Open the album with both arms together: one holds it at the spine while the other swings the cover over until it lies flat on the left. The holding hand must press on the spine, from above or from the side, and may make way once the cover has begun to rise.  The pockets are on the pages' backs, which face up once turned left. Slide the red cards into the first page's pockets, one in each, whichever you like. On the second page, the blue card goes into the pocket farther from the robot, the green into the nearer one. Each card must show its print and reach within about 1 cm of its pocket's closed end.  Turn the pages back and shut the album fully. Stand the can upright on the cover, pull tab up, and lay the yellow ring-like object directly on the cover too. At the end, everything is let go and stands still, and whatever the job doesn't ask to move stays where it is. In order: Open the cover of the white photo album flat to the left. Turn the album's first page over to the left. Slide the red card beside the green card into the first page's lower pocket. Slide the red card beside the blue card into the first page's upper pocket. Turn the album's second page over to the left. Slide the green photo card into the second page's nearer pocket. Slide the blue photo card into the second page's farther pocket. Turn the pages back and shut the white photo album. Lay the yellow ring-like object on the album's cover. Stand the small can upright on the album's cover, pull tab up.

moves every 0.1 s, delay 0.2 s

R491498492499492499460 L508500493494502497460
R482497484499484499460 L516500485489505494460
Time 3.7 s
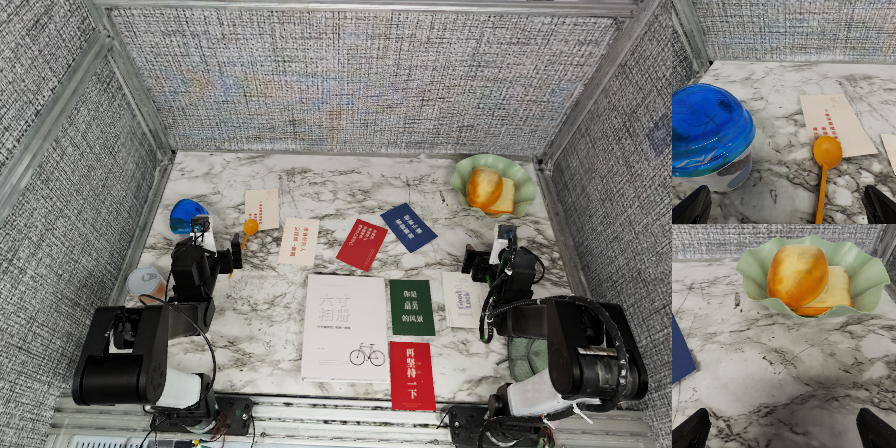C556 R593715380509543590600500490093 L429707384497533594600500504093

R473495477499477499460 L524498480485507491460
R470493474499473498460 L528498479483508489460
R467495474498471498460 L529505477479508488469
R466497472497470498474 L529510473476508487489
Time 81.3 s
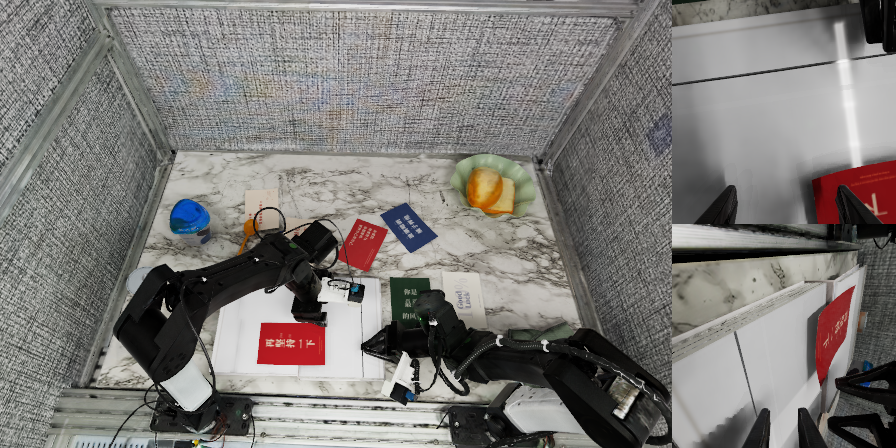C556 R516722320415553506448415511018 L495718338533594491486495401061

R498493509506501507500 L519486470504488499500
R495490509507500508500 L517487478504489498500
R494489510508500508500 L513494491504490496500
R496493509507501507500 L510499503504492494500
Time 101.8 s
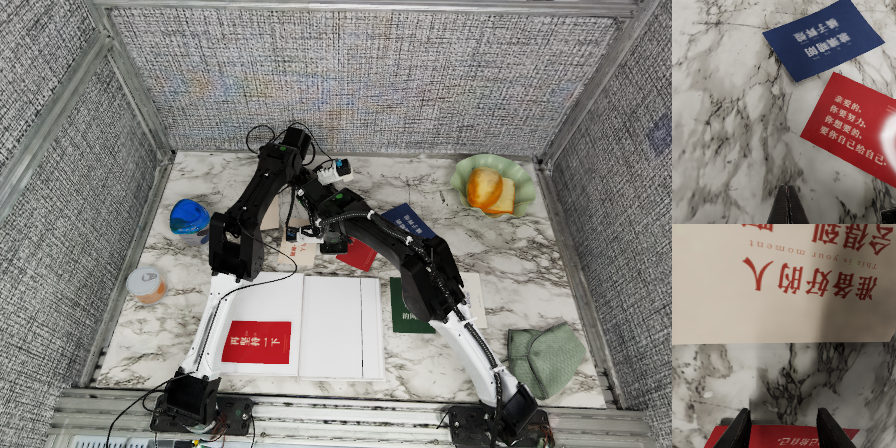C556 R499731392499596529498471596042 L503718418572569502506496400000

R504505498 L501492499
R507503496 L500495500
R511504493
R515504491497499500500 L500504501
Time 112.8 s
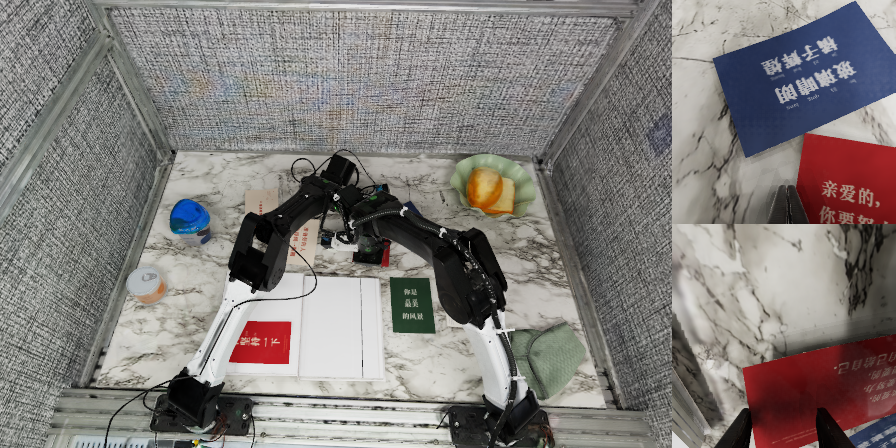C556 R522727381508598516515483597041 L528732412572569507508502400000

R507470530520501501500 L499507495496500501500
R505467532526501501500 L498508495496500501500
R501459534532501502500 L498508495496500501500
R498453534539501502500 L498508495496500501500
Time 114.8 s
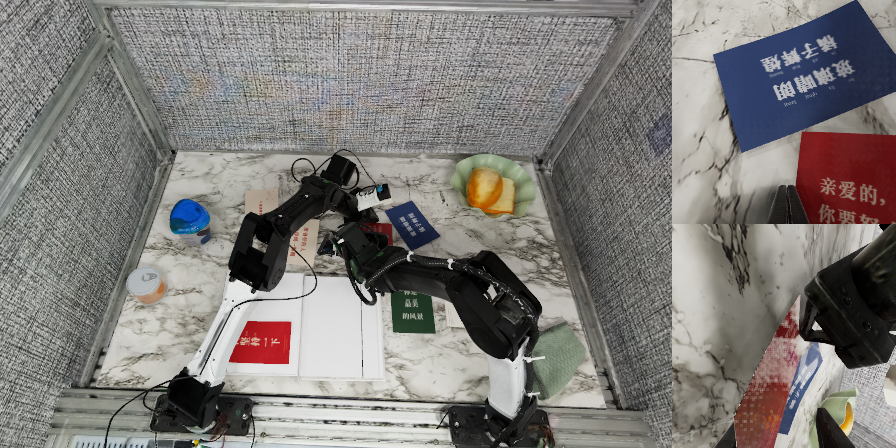C556 R524718387516564576509423563041 L528732412572569507508502400000

L498507495496500501500
L498508495496500501500
L498508495496500501500
L498508495496500501500
L498508495496500501500
L498507495496500501500
L498507495496500501500
R499501500499500500460 L498508495496500501500
R499501500499500500460 L498508495496500501500
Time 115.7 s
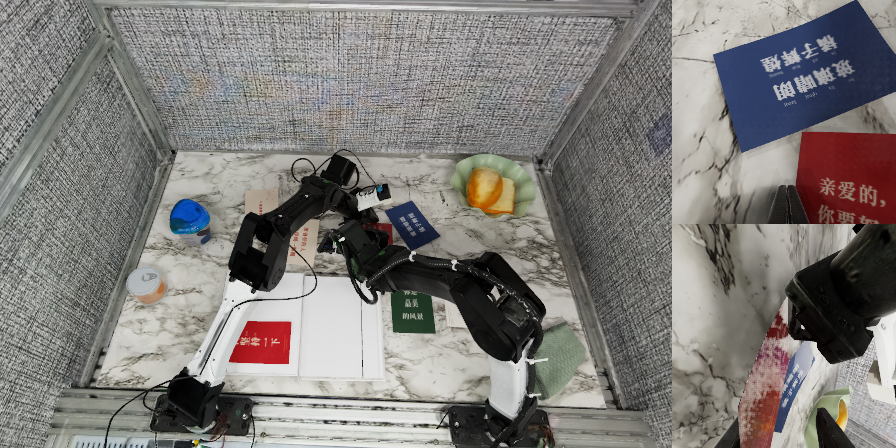C556 R524716387515562577509422562041 L528732412572569507508502400000

R500502500499500500482 L498508495496500501500
R501504498 L498508495496500501500
R501504498 L498508495496500501500
R501504498 L498508495496500501500
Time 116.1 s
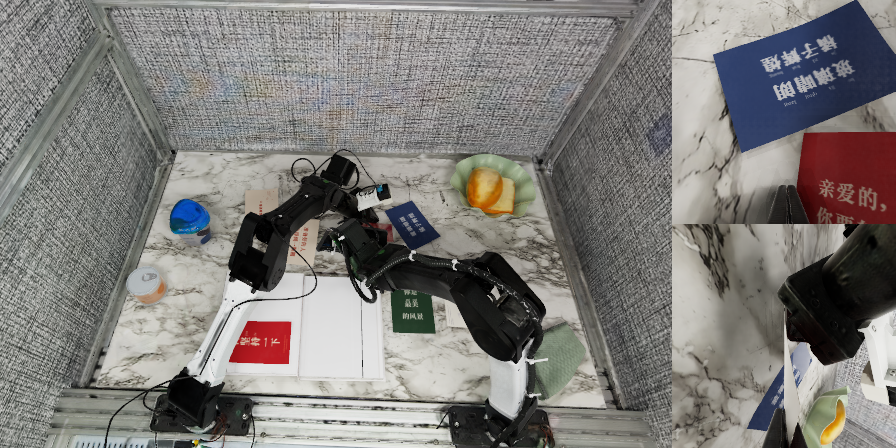C556 R524715388515562577509422561001 L528732412572569507508502400000

R501501498 L495494498496498502500
R501496498 L491480502495495503500
R501493499 L487466506495493503500
R502493500 L490466508497494501500
R502477501502500501500 L484450510500492498500
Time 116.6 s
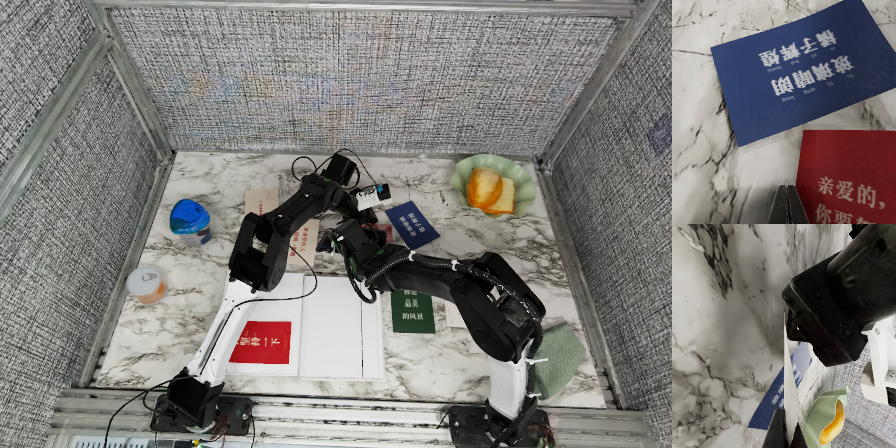C556 R523715387515562577508422562001 L527732411569572506510499400000

R502461501504500501500 L477434514503489497500
R503455502508498501500 L470429508505488496500
R502457505510499502500 L476431510508490495500
R501457508515497503500 L474434508511491494500
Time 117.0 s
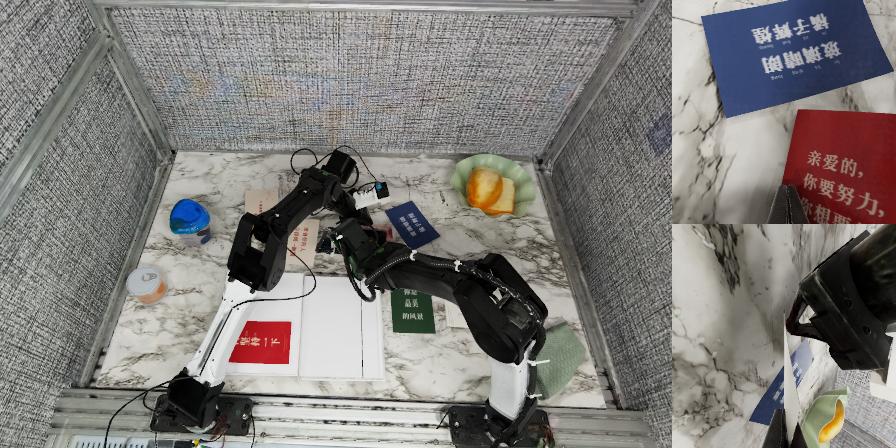C556 R523713385515565575505424565001 L521728407562579502518489402000

R503458509518496502500 L475441506511491494500
R504466509516498502500 L481451508511493494500
R501466509516495505500 L481448507512493493500
R500472505513491507500 L480442510515493492500
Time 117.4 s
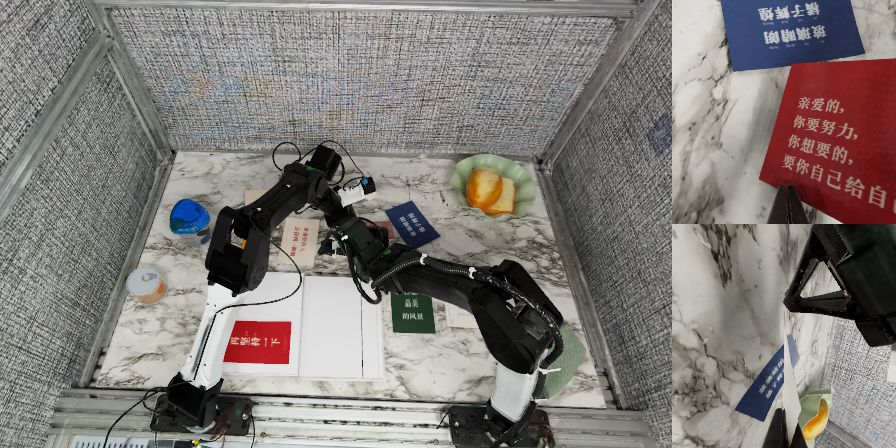C556 R524707385511559580500420560001 L510722401558582503526486405000

R502483498509487506500 L473434507516491491500
R500487500507489505500 L482430521520492490500
R498487504506493504500 L494434532522495489500
R497487505505496504500 L504444536521497489500
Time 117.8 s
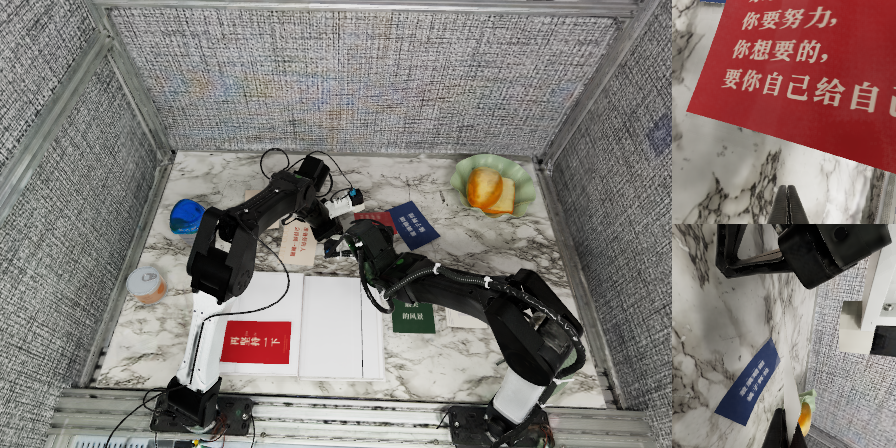C556 R524703384502553585498415553001 L501720392554584502532482407000

R499490499505493504500 L494448524518496490500
R501493494505488505500 L483444514518493491500
R502494491505485506500 L474438507518492492500
R500490496506488506500 L481435518520493491500
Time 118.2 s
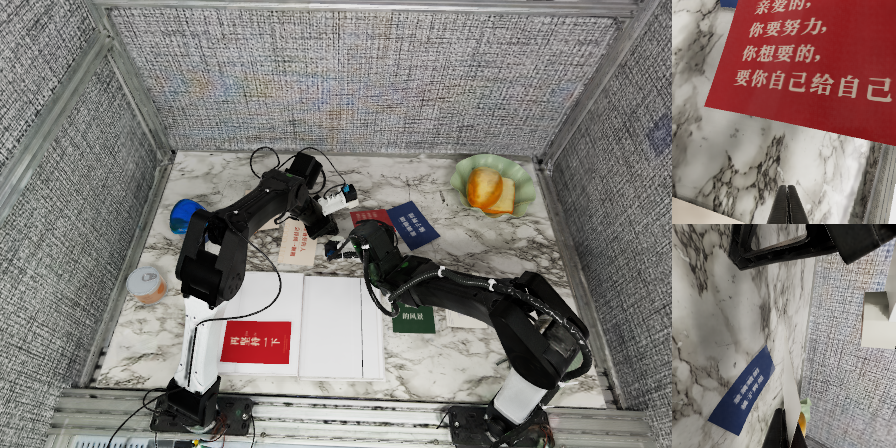C556 R523702383497552585496415552001 L499718392554584505534483408000

R496487497507487506500 L482434521521493491500
R495488494507485507500 L479440515519492492500
R498491491507483506500 L472444505517491493500
R498489494506487506500 L480444513518493493500
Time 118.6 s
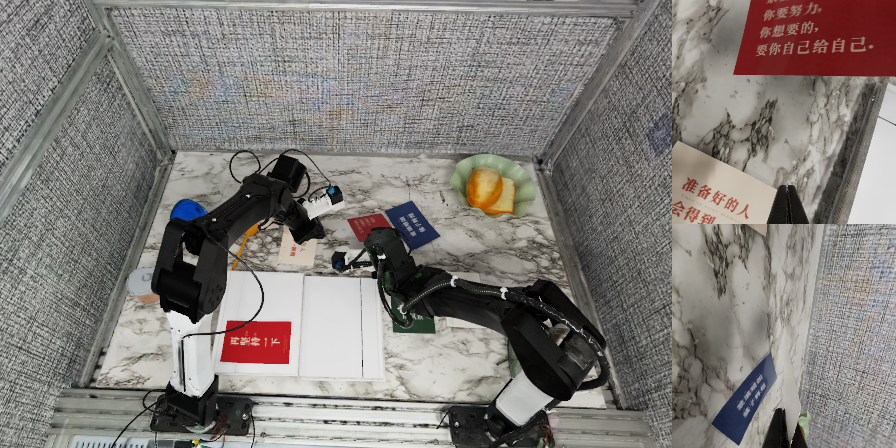C556 R524704380484551585492414550001 L490713385552585509540484410000

R495487495507486506500 L479443513518493493500
R495487493507484507500 L478445510517493494500
R497490489507482507500 L470447502515491495500
R497490492506486506500 L477449509516493494500
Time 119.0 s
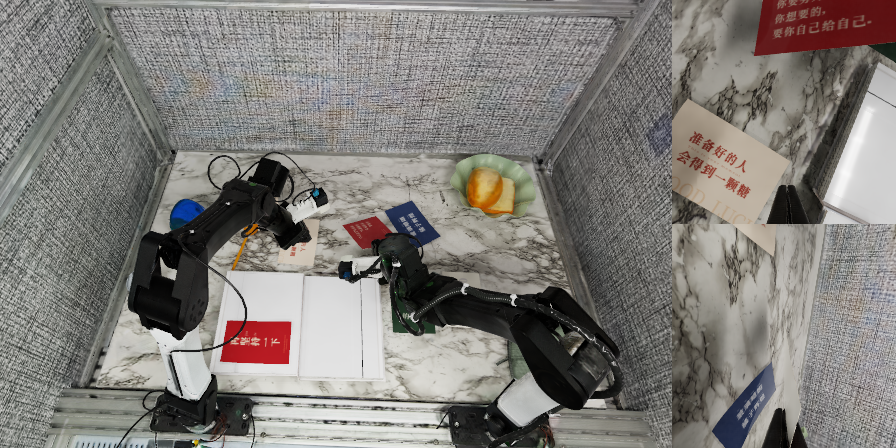C556 R524704377472548583488413547001 L482708380550586512546485413000

R495488492507485506500 L478448509517493494500
R494487491508484506500 L476451506516493495500
R497489488508482506500 L470450499515492496500
R497489491507486506500 L477451507516493496500
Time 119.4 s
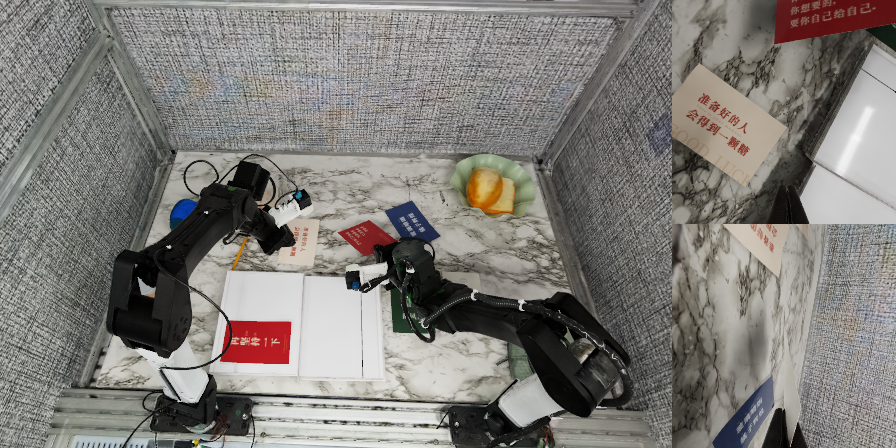C556 R524705374461547580485412544001 L474704375548586515552486416000

R496488491507485506500 L478452505517494496500
R495487489507484506500 L476456501516493497500
R496489487507482506500 L470455494515492498500
R496489490507485506500 L477456502516494497500
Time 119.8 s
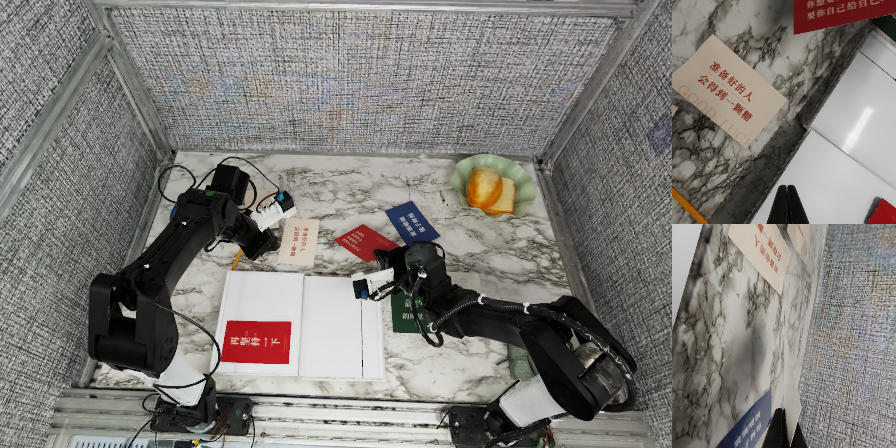C556 R524706372450544575483410541001 L466699370546587518558486420000

R495489489507484506500 L486460497517494498500
R495489487508483506500 L493467488515493499500
R497492486508481506500 L493468481515490500500
R496493485507480506500 L504469483516488500500
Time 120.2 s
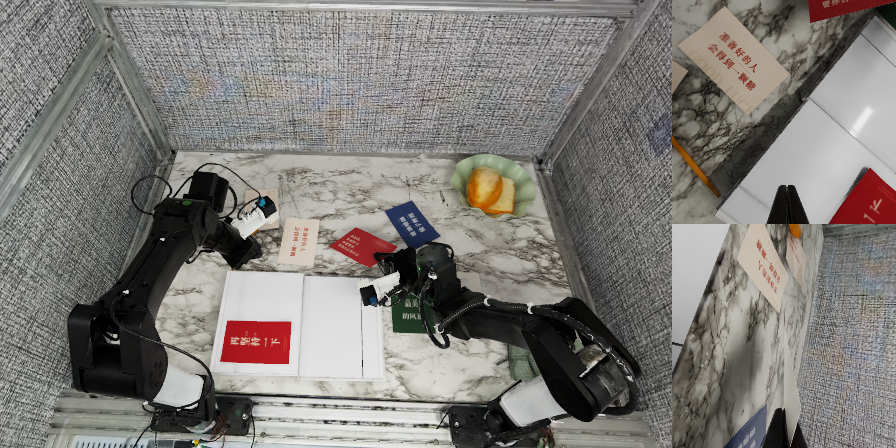C556 R523705369439540569481409536001 L458696362543588520564486425000

R495493484507479505500 L514474486516488499500
R494496483507479505500 L522480488514488499500
R496499485505484504500 L515477504515489497500
R496501483505484503500 L517476508516487496500
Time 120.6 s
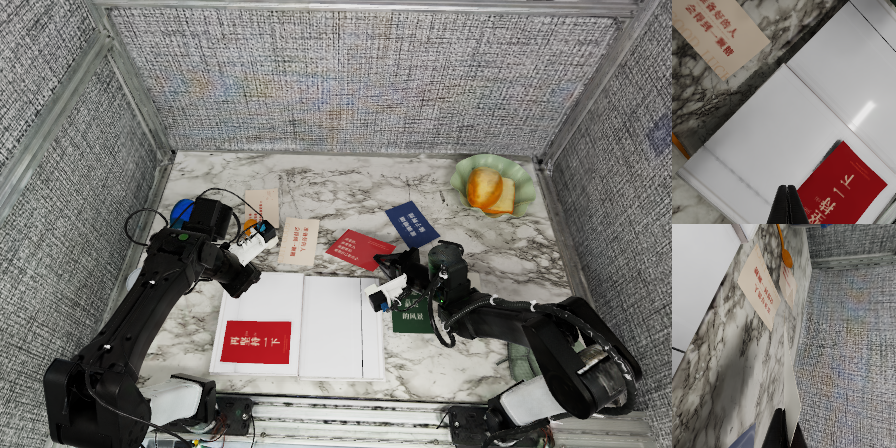C556 R523704367427534560480406529001 L459697347536591522569490428000

R495500480505483504500 L522478507517486495500
R495501478505481504500 L530480499517487494500
R497502482504485503500 L524475509517488492500
R496501482504484503500 L524474511517485490500
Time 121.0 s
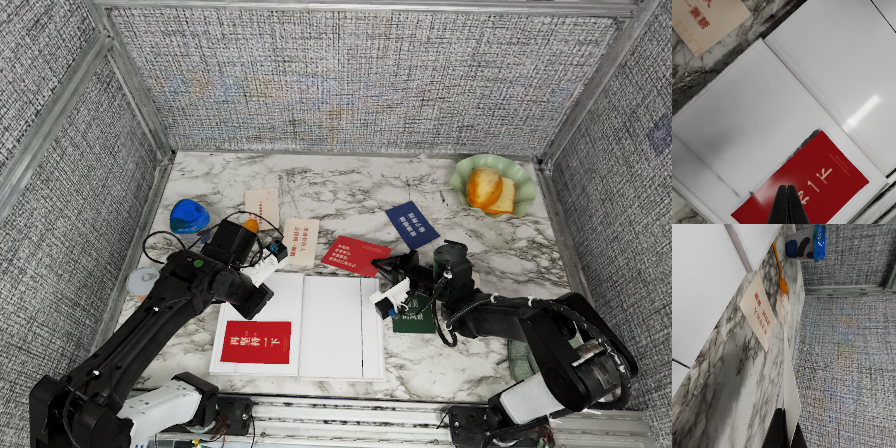C556 R521704363419530550479405524001 L464700338528593522573494432000

R495500482505483504500 L529476509516484490500
R494501481505482504500 L537480499516486490500
R495500485504486503500 L531476508515487488500
R494497486505485504500 L531476509515484486500
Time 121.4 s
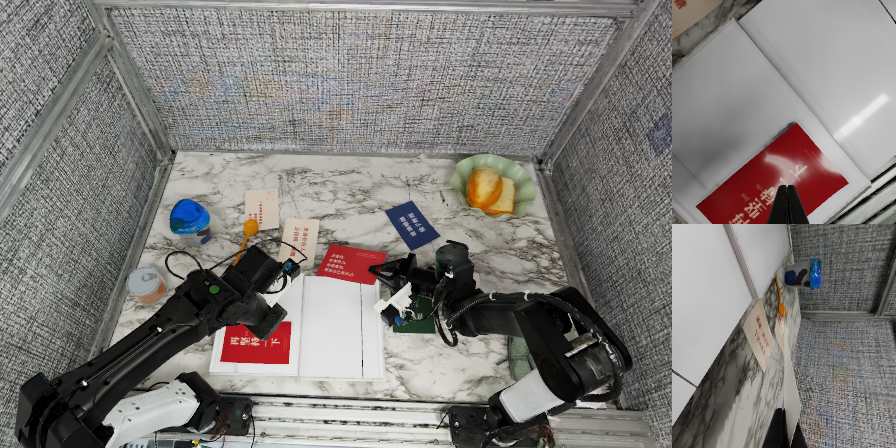C556 R519705359411527537479404519001 L470704329521595525576501435000

R493495487506484504500 L535477506514483486500
R492496486506482505500 L544481495513485486500
R494494490506486504500 L537480502511485485500
R494494490506485504500 L536482502510483484500
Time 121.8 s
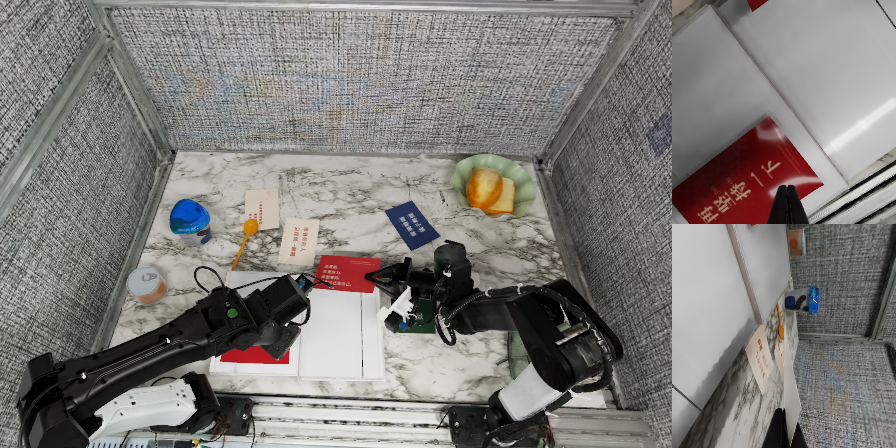C556 R516705355406525525478403514001 L476706322515594531579508439000

R494495490506484504500 L539485499509482483500
R493497489505482505500 L546489490507484484500
R497500489503486503500 L541484497506486482500
R490506489502489503500 L537491505506486480500
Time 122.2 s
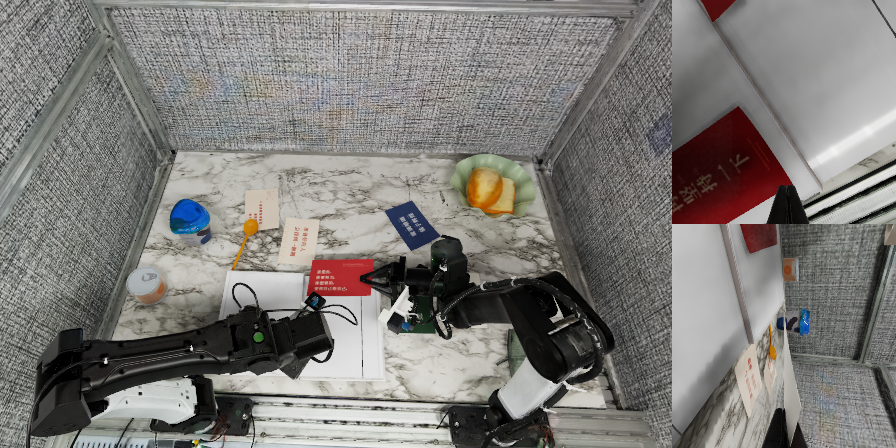C556 R514704354403521515480402508001 L480709317509593535583513445000

R483510490502491502500 L536496508506488478500
R484511493502493502500 L534497509506492480500
R488510493502495502500 L532501508505494481500
R494507497503498503500 L534498511505495480500
